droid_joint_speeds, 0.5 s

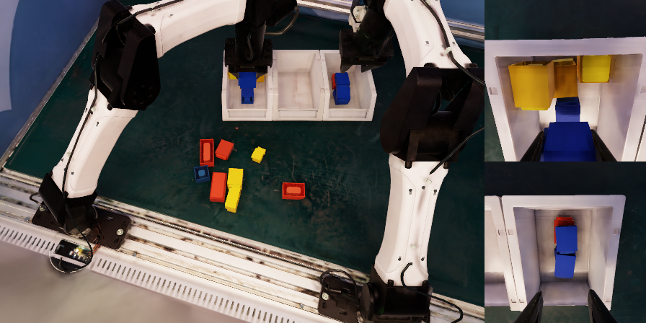R joints 16 138 136 -77 0 -1, 487 -172 120, 16 4 -99, 27 -96 1, 41. L joints -31 139 129 -75 -7 -47, 428 65 86, 14 7 -99, 28 -96 -3, 42. Camera -87 -78 699, 42 13 -90, 28 -96 -1

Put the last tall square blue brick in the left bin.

[0.00, 0.00, 0.00, 0.00, 0.00, 0.00, 0.58, -0.01, 0.00, -0.08, 0.06, 0.00, -0.01, 0.44]
